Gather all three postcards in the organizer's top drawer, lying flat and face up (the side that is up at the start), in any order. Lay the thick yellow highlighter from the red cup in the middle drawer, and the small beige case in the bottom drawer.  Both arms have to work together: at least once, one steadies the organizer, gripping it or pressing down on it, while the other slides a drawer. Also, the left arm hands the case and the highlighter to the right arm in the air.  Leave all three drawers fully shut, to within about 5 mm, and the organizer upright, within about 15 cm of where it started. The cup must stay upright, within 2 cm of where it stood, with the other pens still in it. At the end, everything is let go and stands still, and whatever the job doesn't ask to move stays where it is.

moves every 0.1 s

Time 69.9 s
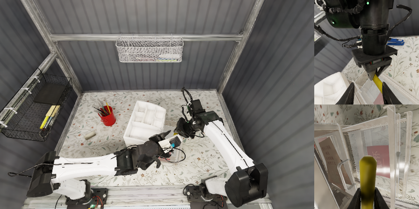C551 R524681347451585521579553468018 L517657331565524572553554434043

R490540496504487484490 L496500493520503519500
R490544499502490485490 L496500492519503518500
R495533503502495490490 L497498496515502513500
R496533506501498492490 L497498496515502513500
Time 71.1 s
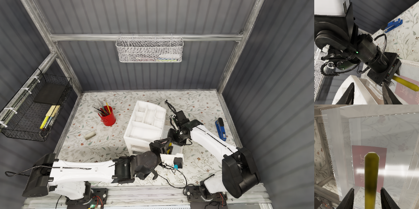C551 R518703344464592516590539482038 L515661324564524573518587455043

R503503499 L501494502
R504493495497499499500 L501494502
R506482492496498499500 L501494502
R506467492496496502500 L501495502
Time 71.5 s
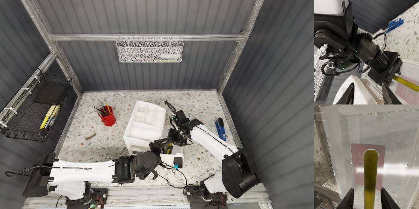C551 R518701343465593513591537482038 L515661324564523573519587455043

R506455495499495506500 L501496501
R506450495500494509500 L501496501
R516458498499493511472 L501497501
R525466502499492513472 L501498500
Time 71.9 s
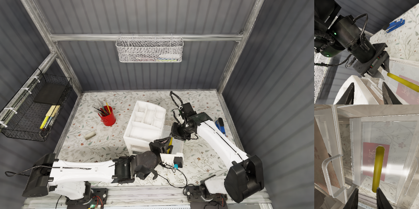C551 R522687345456588515588546486018 L515660324564523574520587456043

R527476504499492513485
R528484506499491513500
R527490509500491513500
R529495513500492513500
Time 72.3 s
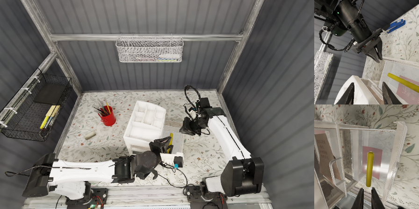C551 R532683349447584515583554487010 L515659324564522574520587456043

R522496510500494511500
R515505510501495511500
R511515513501496512500
R510519513500498512500
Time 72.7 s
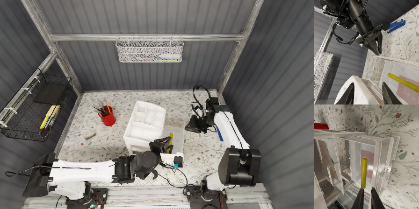C551 R540685355439578515577562488010 L515659324564522574520587456043

R506531513498500511500
R499536511497502511500
R495528509497502510500
R482519511497503507500
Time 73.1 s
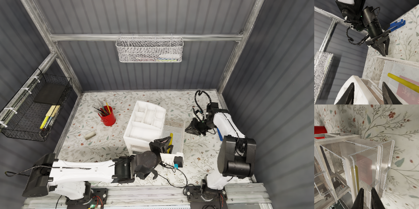C551 R541696357435574514573567484010 L515659324564522574520587456043

R469509513498504504500
R470505510498503503500
R467503508497503503500
R466502510497504502500
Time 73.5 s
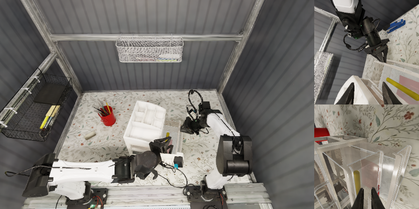C551 R532698360434574514572568483010 L515659324564522574520587456043

R468502509498503502500
R464503509498503502500
R463504509498503502500
R467504508498502502500
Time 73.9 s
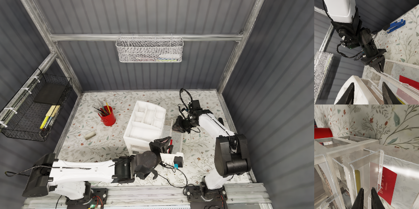C551 R520697362434573514572568484010 L515659324564522574520587456043

R468505507497501502500
R469504508498501501500
R471503508
R474500509500500501500
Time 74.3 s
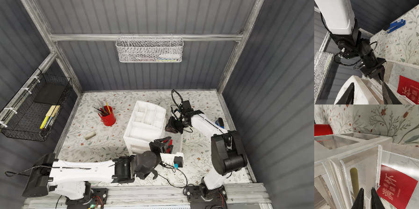C551 R511699362433574512572568484010 L515659324564522574520587456043

R485498509
R493497508501500502500
R508499502501498500530
R522501496501497497530
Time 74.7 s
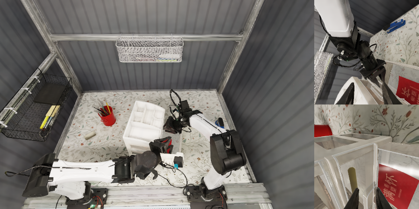C551 R510700362435575512573566483031 L515659324564522574520587456043

R526501494501497497516
R531502484500498491500
R535503474498499484500
R528504476498500485500
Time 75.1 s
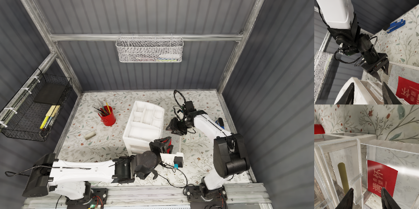C551 R518699359441580513578560484040 L515659324564522574520587456043

R522515481498503483500
R517528485498505481500
R512538486498506480500
R507535491500505482500
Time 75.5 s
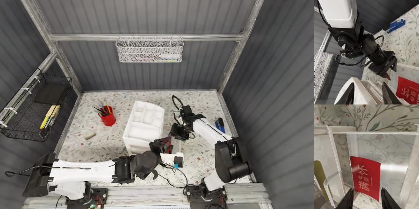C551 R522707353456589512587545482040 L515659324564522574520587456043

R506528498502505485500
R504522501502504488500
R503520500501503491500
R502519497499502492500
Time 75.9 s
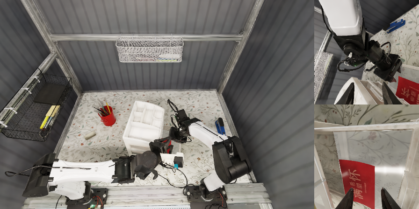C551 R521713352466593515591536482040 L515659324564522574520587456043

R502518496498502494500
R502516496498501495500
R502515495497501495500
R501515494497500495500
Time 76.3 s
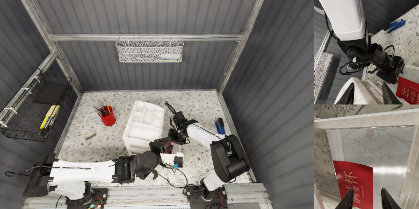C551 R521715351469594515593533482040 L515659324564522574520587456043

R501515494497500495500
R502513495497501496500
R504511496497501497500
R504509497498501497500
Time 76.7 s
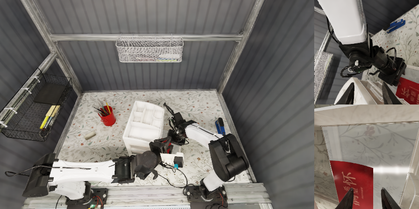C551 R520717350471595514593531482040 L515659324564522574520587456043

R504508497498501498500
R504508497497501498500
R503507497497501498500
R503506497498501498500
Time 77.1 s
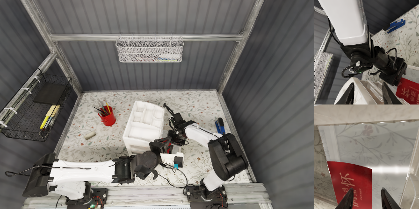C551 R520718350472595514594530482040 L515659324564522574520587456043

R503504498
R502502498
R502502498
R502502498
R501502498
R501501498
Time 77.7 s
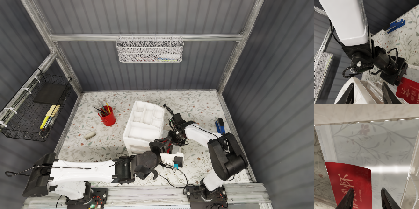C551 R521719350473595513594529481040 L515659324564522574520587456043

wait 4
R498502501
R496504503
R495505505
R494505507
R494504509
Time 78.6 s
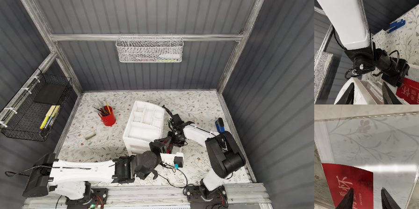C551 R520721349474596511594528481040 L515659324564522574520587456043

R495502509
R497500508
R498498508
R498498508
R498498508
R498498508
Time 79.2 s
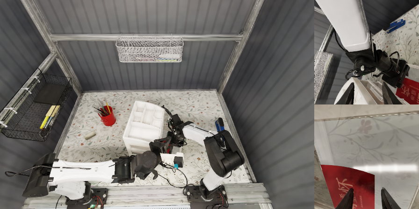C551 R519722349474596511594528481040 L515659324564522574520587456043

R498498508
R498498507
R498498506
R499498506
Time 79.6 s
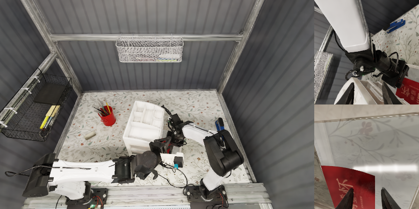C551 R519722350474596511594528481040 L515659324564522574520587456043

R499498505
R499498504
R499499502
hold
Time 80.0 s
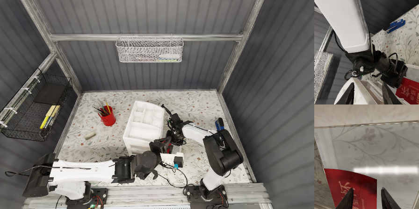C551 R519722352474596513594529481040 L515659324564522574520587456043

R500499498
R500499498
R500499497
R500499498
R501499498
R501499498
R500499498
R500499497
R497500498499499500481
R494501499499500500481
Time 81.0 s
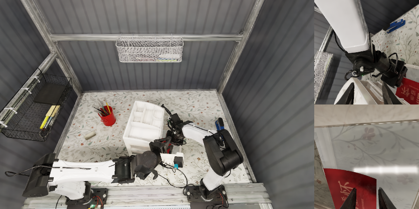C551 R519722351474596513594528481026 L515659324564522574520587456043

R492498501500500503490
R489497502501500506500
R488493502502500512500
R487488502503500517500
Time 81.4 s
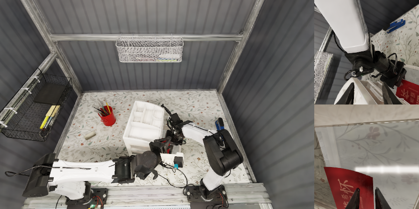C551 R517721351470594512593532481021 L515659324564522574520587456043

R487484503505500522495
R487481503506500524495
R484479504507499526495
R480479504507498527500
